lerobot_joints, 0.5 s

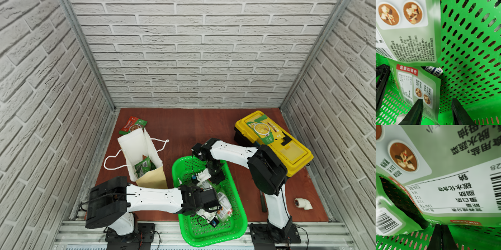R joints 46 119 84 -74 0 -59, 214 -80 28, -22 -22 -95, 94 23 -26, 0. L joints -77 88 49 -34 -20 64, 124 14 53, 39 -20 -90, -59 69 -41, 35. Camera -121 59 883, 63 1 -78, 1 -100 0
{"right_j1.pos": 46.4, "right_j2.pos": 118.9, "right_j3.pos": 84.5, "right_j4.pos": -73.7, "right_j5.pos": 0.5, "right_j6.pos": -58.6, "right_grip.pos": 0, "left_j1.pos": -76.7, "left_j2.pos": 88.0, "left_j3.pos": 49.4, "left_j4.pos": -33.5, "left_j5.pos": -20.1, "left_j6.pos": 63.7, "left_grip.pos": 40}

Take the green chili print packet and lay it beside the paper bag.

{"right_j1.pos": 46.3, "right_j2.pos": 120.1, "right_j3.pos": 84.2, "right_j4.pos": -75.0, "right_j5.pos": 0.2, "right_j6.pos": -58.6, "right_grip.pos": 0, "left_j1.pos": -76.3, "left_j2.pos": 90.8, "left_j3.pos": 48.2, "left_j4.pos": -31.0, "left_j5.pos": -21.9, "left_j6.pos": 64.9, "left_grip.pos": 40}
